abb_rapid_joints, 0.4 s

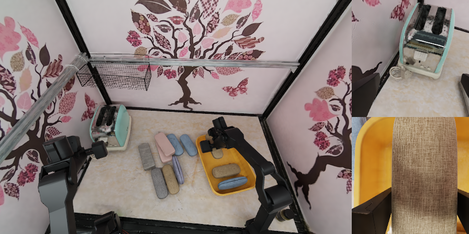R joints 19 107 86 -50 1 3, 401 -169 110, 31 9 -94, 28 -96 0, 56. L joints 25 54 73 -57 1 1, 242 411 316, 73 31 -61, 39 -92 0, 86. Camera -43 18 885, 64 4 -77, 6 -100 0
T_ROB_R: MoveAbsJ [19.1,106.6,86.0,-50.4,0.9,2.8], vmax, fine, tool0;
T_ROB_R: g_MoveTo 55.8;
T_ROB_L: MoveAbsJ [24.6,53.6,73.3,-57.2,1.0,0.8], vmax, fine, tool0;
T_ROB_L: g_MoveTo 86.0;

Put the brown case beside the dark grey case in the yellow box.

T_ROB_R: MoveAbsJ [19.3,107.2,83.0,-46.8,1.2,2.7], vmax, fine, tool0;
T_ROB_R: g_MoveTo 40.1;
